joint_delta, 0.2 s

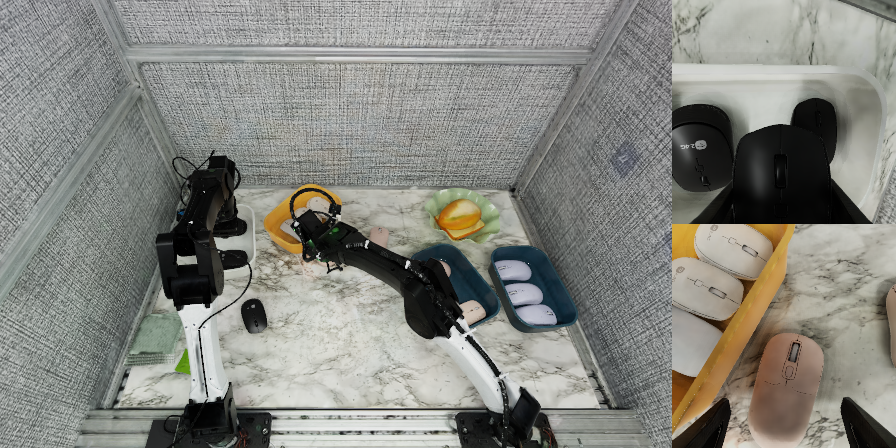R joints 48 149 135 -49 30 51, 464 78 57, 63 -6 -77, -17 -98 -6, 79. L joints 5 133 121 -64 -11 -94, 503 383 95, 22 21 -95, 95 16 26, 59. Camera -130 69 881, 63 -1 -77, 0 -100 1

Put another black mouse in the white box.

R494496456551485494501 L500500500500500500481
